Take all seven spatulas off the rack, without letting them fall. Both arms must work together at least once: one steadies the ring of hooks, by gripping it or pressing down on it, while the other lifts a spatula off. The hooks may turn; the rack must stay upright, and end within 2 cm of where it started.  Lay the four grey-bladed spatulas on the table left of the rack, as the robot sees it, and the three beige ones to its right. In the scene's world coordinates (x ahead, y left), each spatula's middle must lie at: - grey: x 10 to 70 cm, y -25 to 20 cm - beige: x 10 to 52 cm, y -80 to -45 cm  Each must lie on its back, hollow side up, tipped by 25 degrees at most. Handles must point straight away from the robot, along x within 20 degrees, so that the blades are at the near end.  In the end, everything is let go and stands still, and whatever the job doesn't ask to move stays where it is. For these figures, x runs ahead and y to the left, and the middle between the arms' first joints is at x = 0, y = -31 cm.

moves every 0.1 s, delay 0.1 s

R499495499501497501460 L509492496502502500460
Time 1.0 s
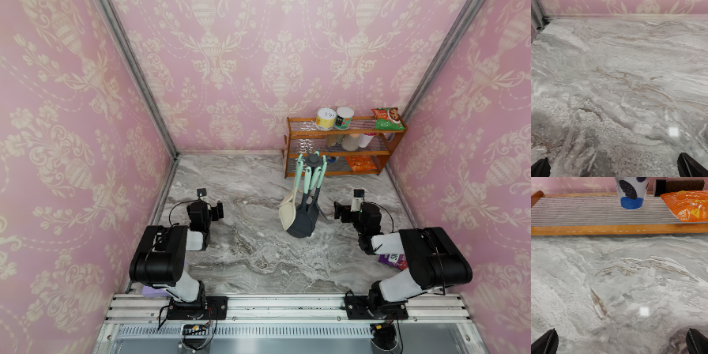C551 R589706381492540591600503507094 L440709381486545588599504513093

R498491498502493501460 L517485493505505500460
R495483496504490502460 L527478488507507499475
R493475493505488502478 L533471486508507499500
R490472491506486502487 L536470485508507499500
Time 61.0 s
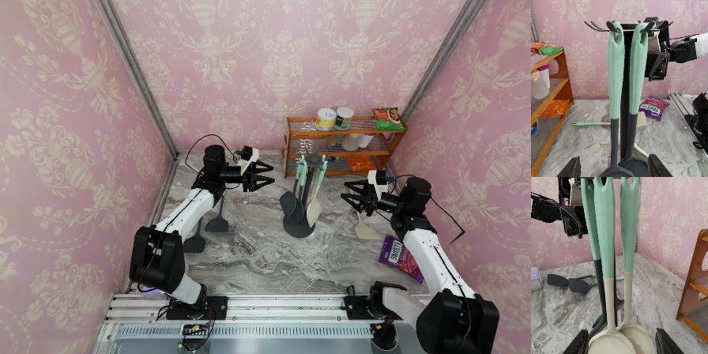C551 R566649356409505542542501591049 L510644367600505506506499400050

L501514504498503501500
L502514504497503501500
L503517504496503501500
L503518505496503501500
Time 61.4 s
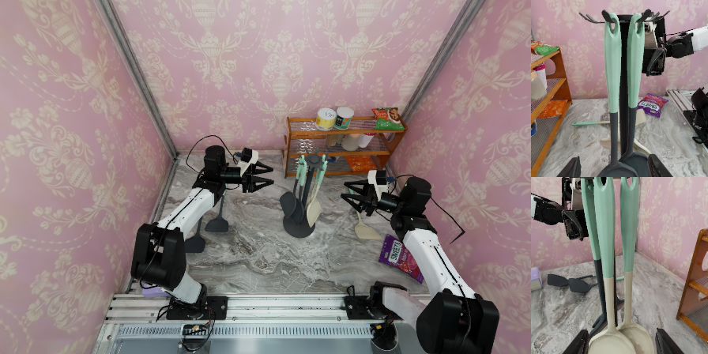C551 R566649356409505542542501591049 L509646367600505503503501400050

L503516505496502501500
L502513504496502501500
L502511503497502501500
L502510503497501501500
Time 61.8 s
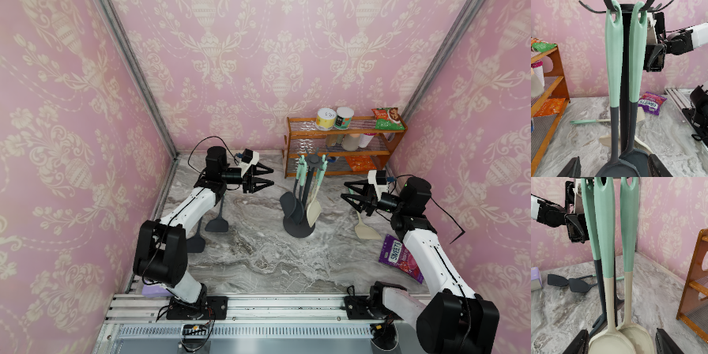C551 R566649356409505542542501591049 L510648368600505502502500400050

L502510503496501501500
L502509503495501501500
L501508503496501501500
L501505501497501500500
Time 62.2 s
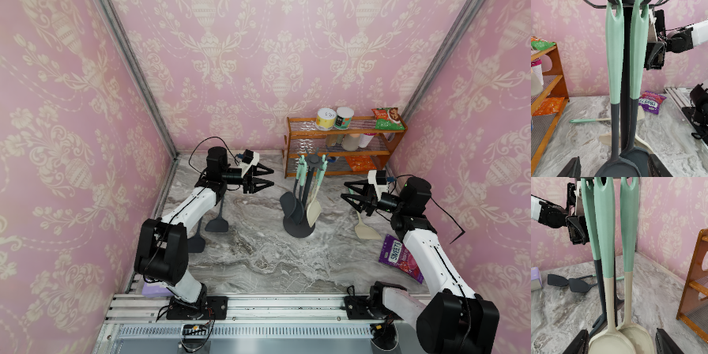C551 R566649356409505542542501591049 L510650368600506501501499400050

hold
L500498499
hold
hold
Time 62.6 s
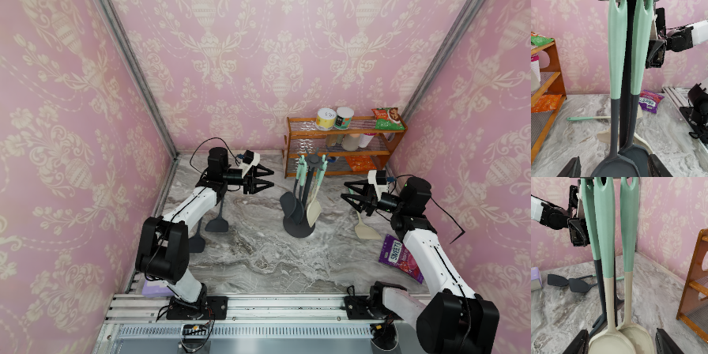C551 R566649356409505542542501591049 L510651368600506500500497400050

hold
hold
hold
hold
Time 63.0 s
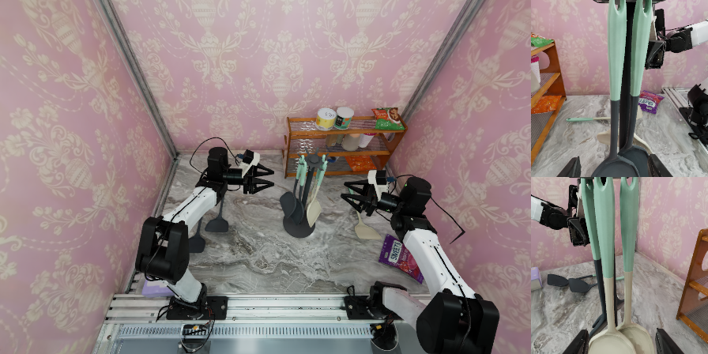C551 R566649356409505542542501591049 L510650368600506500500498400050

hold
hold
R485502500500501501482 L515503500501500501474
R472504499500502502482 L529505500502500501474
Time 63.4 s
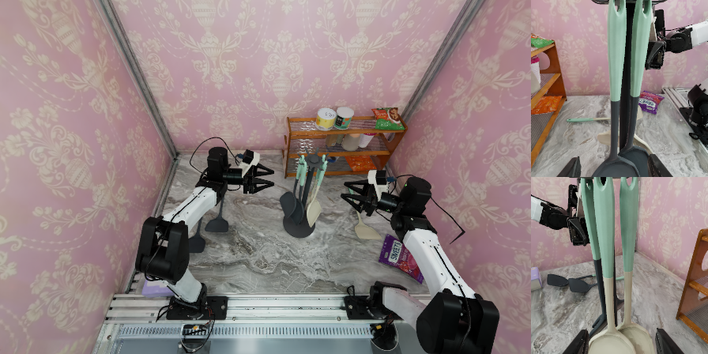C551 R566649356410506542542501591045 L510650368600505500500498400044

R472503499501502502491 L529505502502499501486
R476499506503504502500 L531504503502498501500
R481497513504506503500 L526500507503497501500
R480499515503506503500 L526498507504497500500
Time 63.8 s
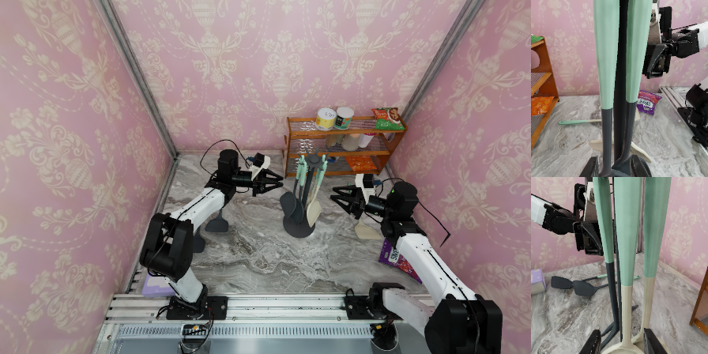C551 R556651355409505541541502591032 L518653367600507498498497400025

R482501514502505503500 L525497507504497500500
R487500514502505503500 L520497506504497500500
R490499512502505502500 L516496506504497500500
R491499511502504502500 L514495506504497500500
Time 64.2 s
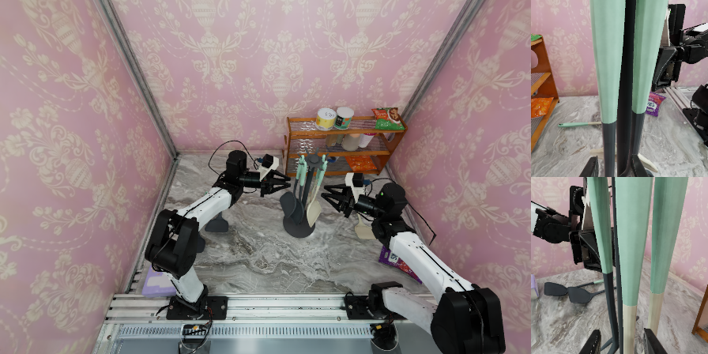C551 R550652358410503544544502590032 L525655367600508498498498400025

R492499509501503502500 L514495505503497500500
R492499509 L513495505503498499500
R492500508 L513495505503498499500
R491499508 L513495505503498499500
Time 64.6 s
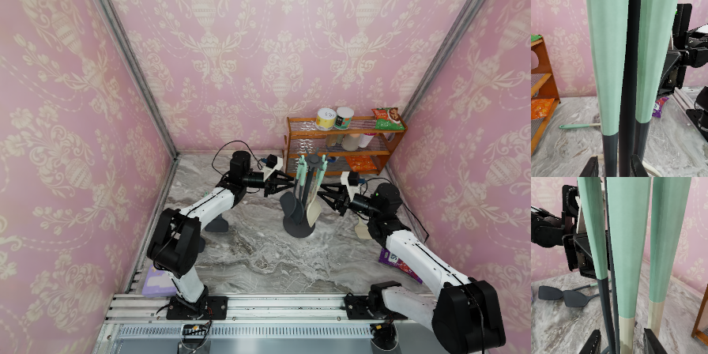C551 R548653359411502545545503589032 L527655368600508499499499400025

R494498506 L511495505502498500500
R496496505 L508494504503498499500
R498494504 L505494504502498499500
R498495503 L505495504
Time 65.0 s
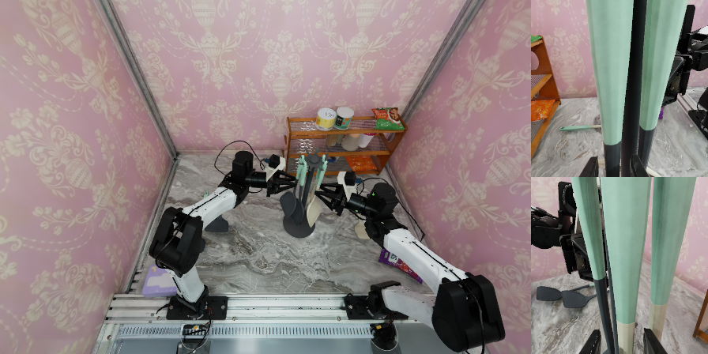C551 R546654360411503546546503589032 L529655368600508500500500400025

R498495503 L505496503
R498495503 L505496503
R498496502 L504496503
R499495501 L502496502
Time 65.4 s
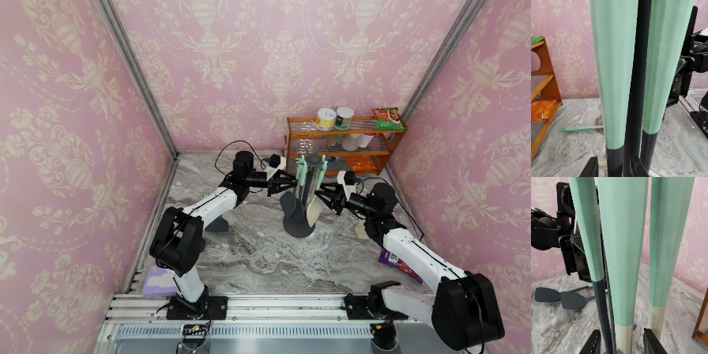C551 R546654361411502546546503589032 L530655368600508501501500400025

R499495501 L501497501
R500496501
R500497501
R500498500
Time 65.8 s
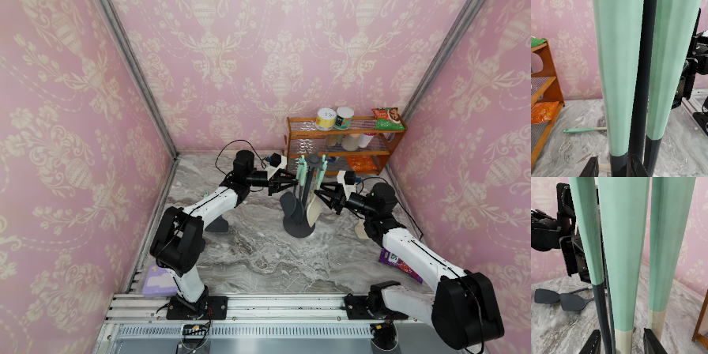C551 R546653361411501546546502589032 L530654369600507501501501400025

hold
hold
hold
R500500500500500500468 L501500498500501500476
R500500500500500500468 L503500496500501500476
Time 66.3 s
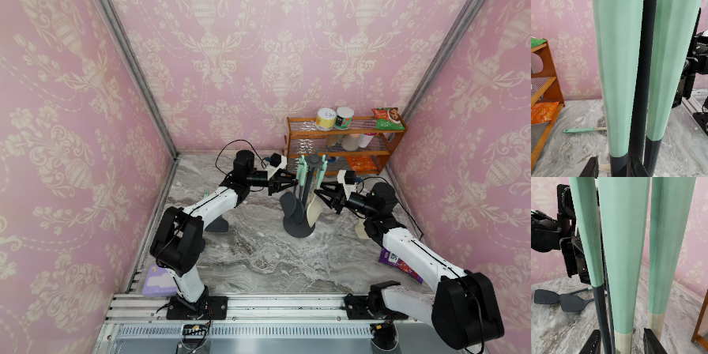C551 R546653361411501546546502589022 L530654369600507501501501400018

R500500500500500500488 L502500497500500500491
R500500500500500500490 L501501498500500500491
R500500500500500500490 L499498500500500500491
R500500500500500500490 L498496500
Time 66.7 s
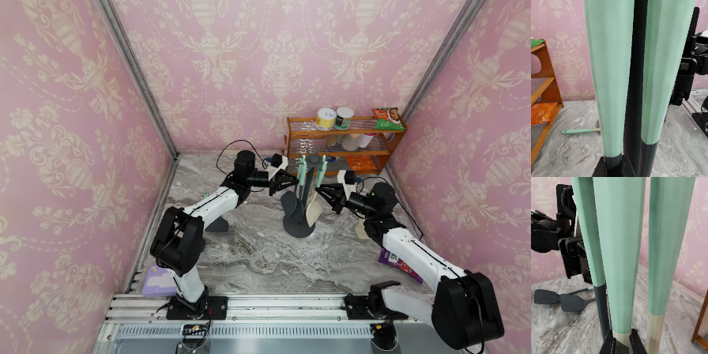C551 R546653361411501546546502589011 L531654368600507501501501400011

L494492501
L490489503
L483488506
L476488508
R500500499500503500490 L464490512
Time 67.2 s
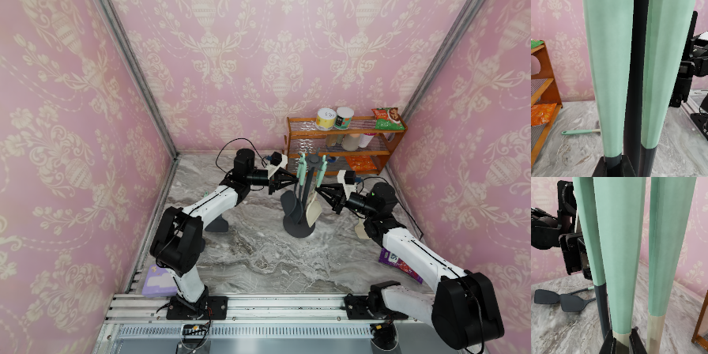C551 R546653361411501546546502589011 L530652369600507500500501400011

R499500498500507500490 L457492514
R500500498500509500490 L459493512
R501501495500515499490 L460489509501499500491
R501504494499519499490 L461486507502499500491
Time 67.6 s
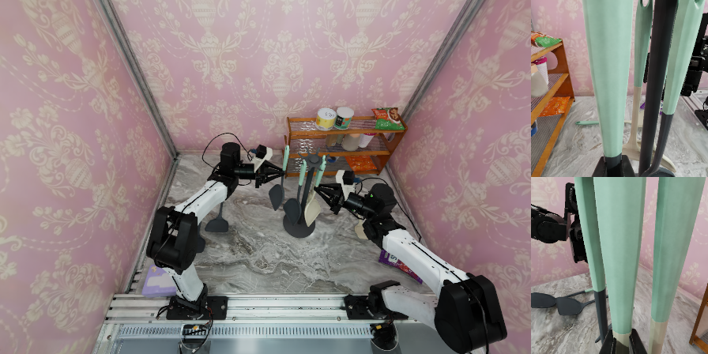C551 R544651361414500550550501586011 L518651376600507504504500400011

R502507495498518499490 L467487504502499500491
R504508499498522499490 L478487499
R505509502499526499490 L489489492
R505506500499526499490 L495490490502503499491
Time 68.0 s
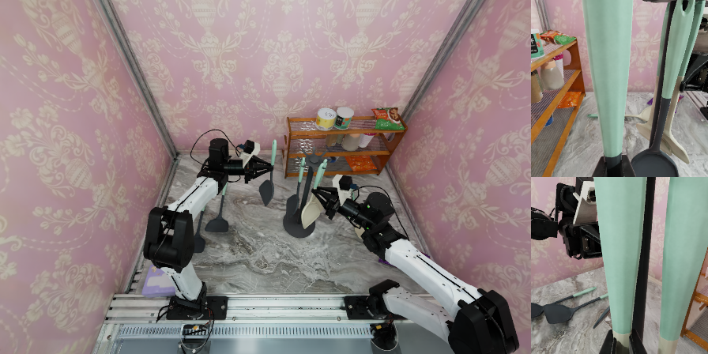C551 R542651358422500563563501578011 L509650380599508508508499400011

R509503501499524499490 L496489490502502499491
R517500501499519499490 L496489490503502499491
R520497499499514499490 L496489491503502499491
R523495492500509499490 L496490491
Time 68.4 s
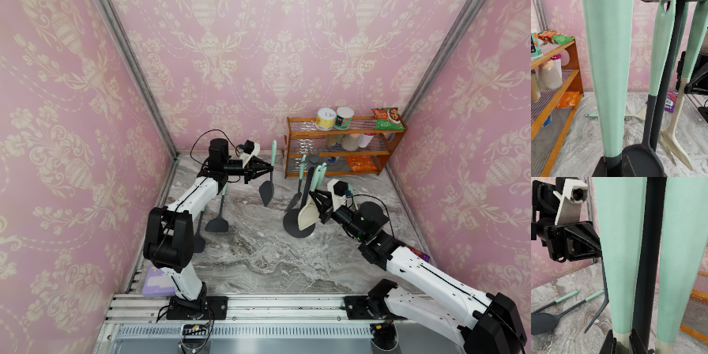C551 R541651356434502575575501566011 L509650379599508507507499400011

R521494485501505500490 L497493494
R520494481 L497498497
R518495481 L498502500
R515503484 L499505502
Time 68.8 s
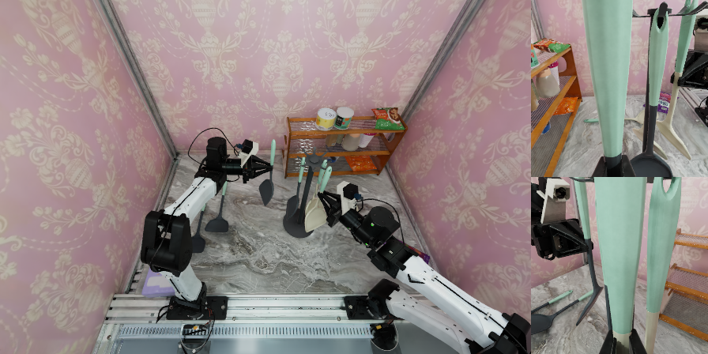C551 R547647351438500579579501562011 L509646377600507505505502400011

R511512488498500497490 L500504501
R508515491497500497490 L500504501
R507514493497500497490 L500504501
R508512493498500498490 L500504501
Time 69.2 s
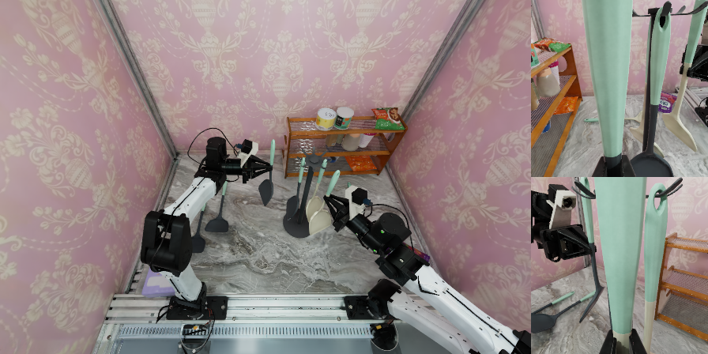C551 R550646347438499579579501562011 L508646377600507505505502400011

R508510493 L500503501
R508510492 L500503501
R505509494 L500502501
R503510496 L500502501
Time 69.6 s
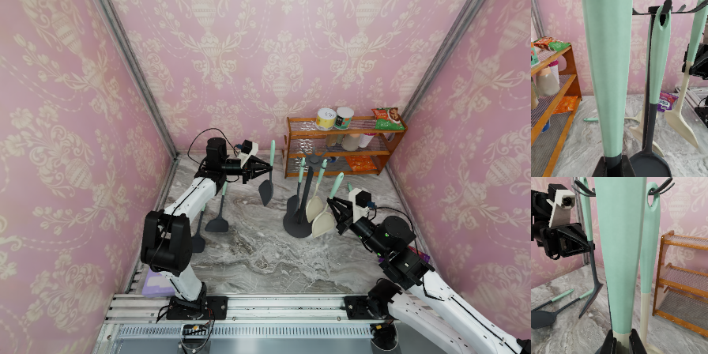C551 R552646345439500579579501561011 L508647377600507505505501400011

R501510498
R501509499
R501509499
R501508499
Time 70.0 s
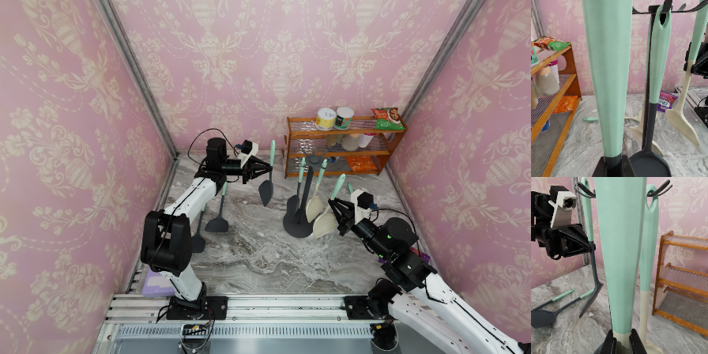C551 R553646344439500579579501561011 L508647377600507505505501400011

R501506499
R500502499
hold
hold
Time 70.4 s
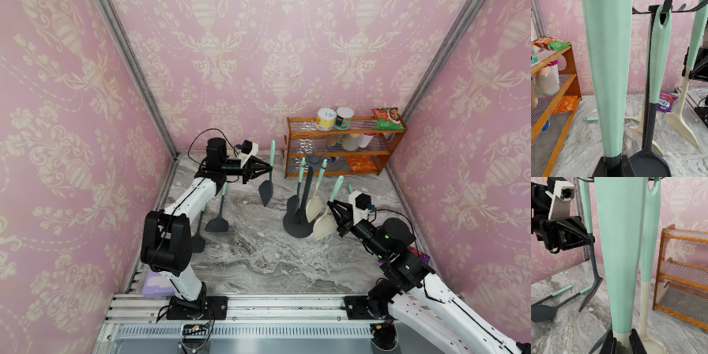C551 R553649345439502579579502561011 L508647377600507505505501400011

R502500498497501499490 L497501503497497502491
R505501496493502498490 L494502504493495504491
R509503496488503496490 L489504505488491506491
R512502496484505496490 L486503504485488508491
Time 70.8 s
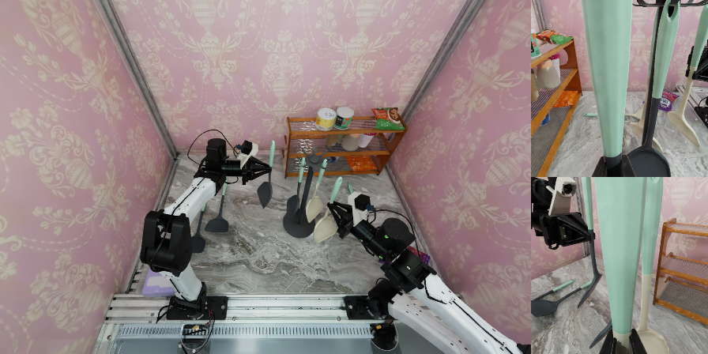C551 R553651344439506579579502561011 L507650378599510508508496400011

R515505499481506496490 L484502502484486510491
R518513501478507495490 L483501500484486511491
R520522505476508494490 L483504498484486512491
R518528506474506494490 L482510497483486512491
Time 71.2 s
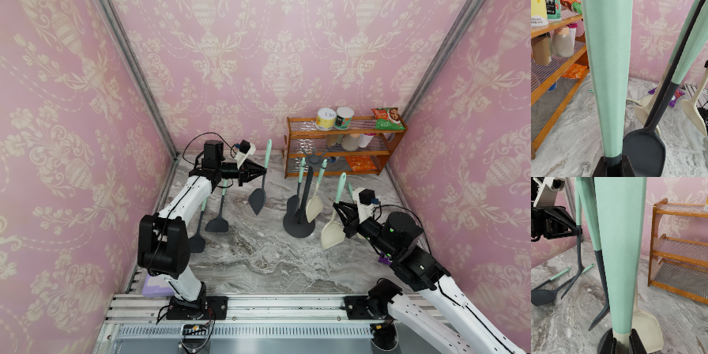C551 R558651344444520580583507556011 L503654380596522518523480405011

R516530507474505494490 L482515495482487513491
R515529507475504495490 L482517495481487513491
R514527507476503495490 L482517494482487513491
R514527507476502495490 L482518493482487513491
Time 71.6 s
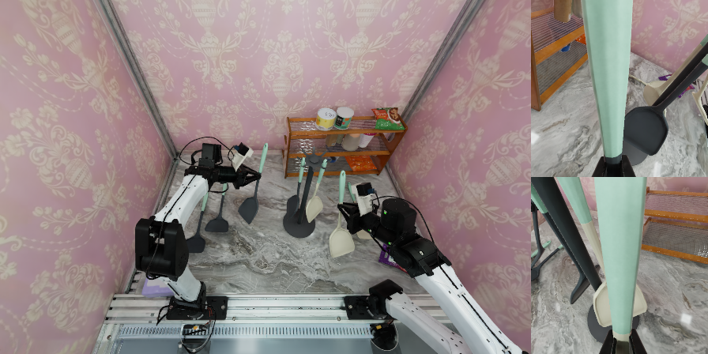C551 R565660348453545576588514546011 L497662379589539525539466415011

R514527507477502495490 L482520492481487513491
R514527508478501495490 L481521492481487513491
R514529508478501494490 L481522493481487513491
R515529508479501494490 L481525494481487513491
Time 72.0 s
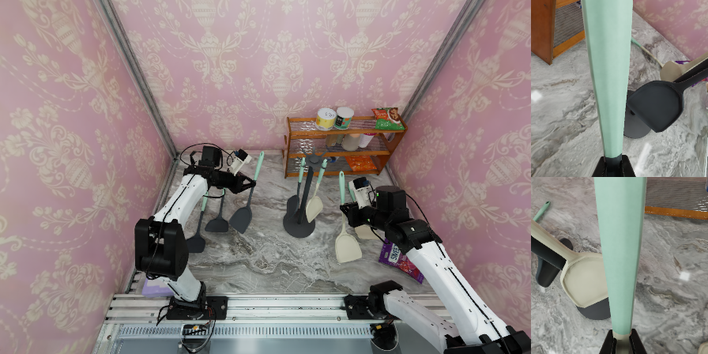C551 R571671353461566564591520535011 L492671377579556526554457428011

R514529508479501494490 L481528494480487513491
R515531508479502494490 L482533494479487513491
R515533508479502494490 L482538495478486513491
R516535508479502494490 L481542495477486513491
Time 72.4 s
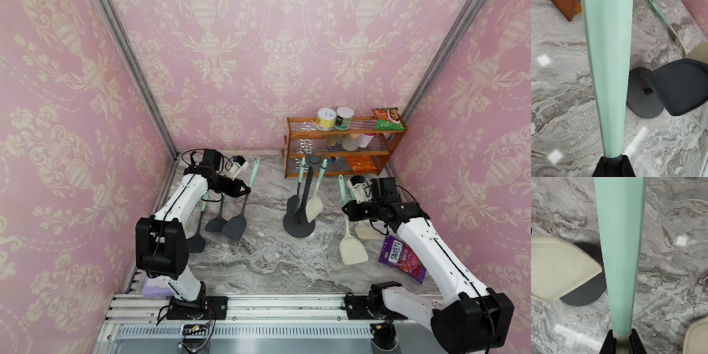C551 R576682357468581550594521527011 L486680375567570524568454443011

R517536508478503494490 L482543494477486513491
R517537508478503493490 L482546492477486513491
R513525503484502494490 L487533493483489510491
R513527501485502494490 L488534491483489510491
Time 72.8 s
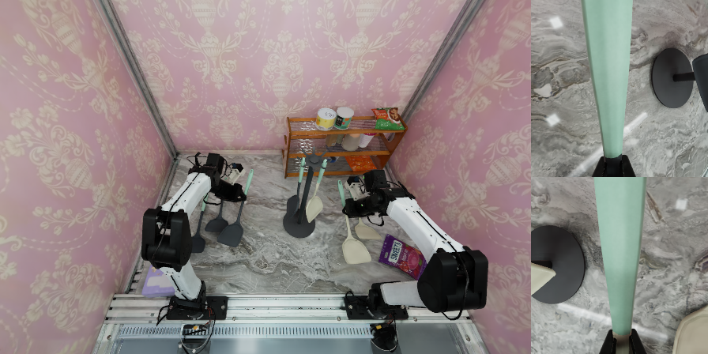C551 R581695362474591532596521518011 L481692374555582517580455460011

R514529501484503494490 L488538490482488510491
R512526502485503495490 L491535490483490509491
R512531500484503494490 L492540488481489509491
R511529498484503494490 L493538489482489509491
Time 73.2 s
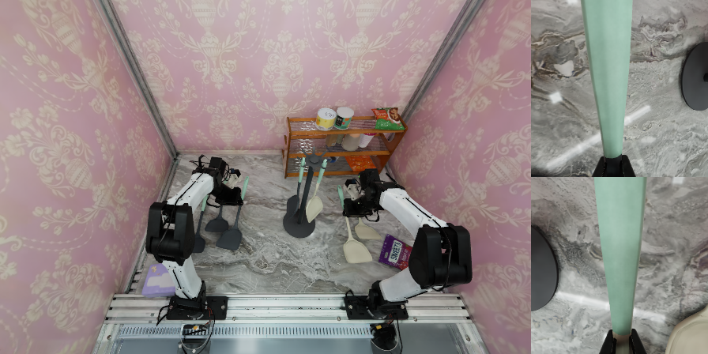C551 R584704364479595521597519512011 L477701374546588512587459474011

R511527499485504495490 L493536489483489509491
R510525497485504495490 L495534488485490508491
R508521495486504496490 L497528489487492507491
R506517495488504496490 L500523490489493506491
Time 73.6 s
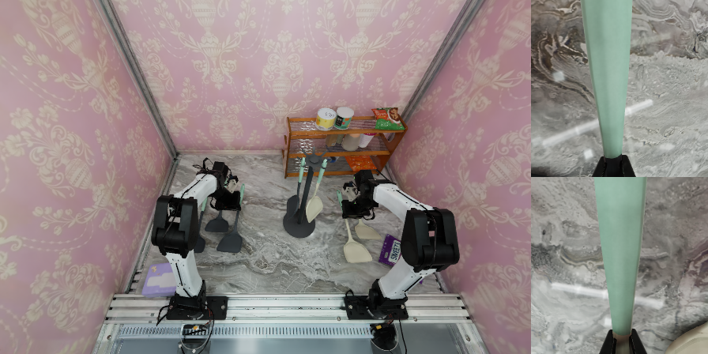C551 R586712366483598511598516508011 L474711373538593505592463488011

R506515494489504496490 L501520493490494505491
R506512492489503497490 L501518493491494504491
R504508492491503497490 L502513493493496503491
R504507491491503497490 L502511494493496503491
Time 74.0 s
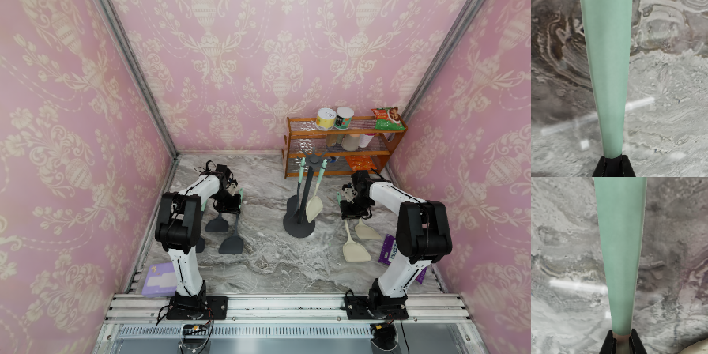C551 R587717367485599506599515505011 L473716372533594501594467495011

R503508490490503497490 L503512493493497503491
R503511490489503497490 L503514493492496503491
R503512490489503497490 L503514493492496503491
R502509489490502498490 L504510494493497503491
